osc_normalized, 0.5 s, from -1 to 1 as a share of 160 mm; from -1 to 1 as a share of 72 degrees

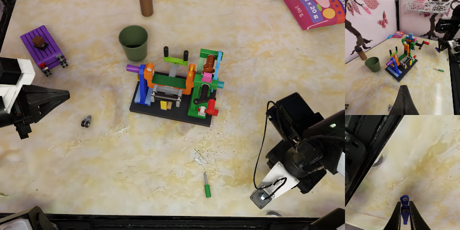R 141 -229 70, -1 -1 -100, 75 66 -1, 16. L 250 230 233, 45 -84 -30, -88 -47 0, 0. Camera -2 12 712, 41 1 -91, 1 -100 -1

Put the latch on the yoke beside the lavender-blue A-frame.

[0.035, 0.013, 0.099, 0.016, -0.030, 0.000, 1.00, 0.030, -0.014, -0.020, 0.000, 0.052, 0.015, 1.00]
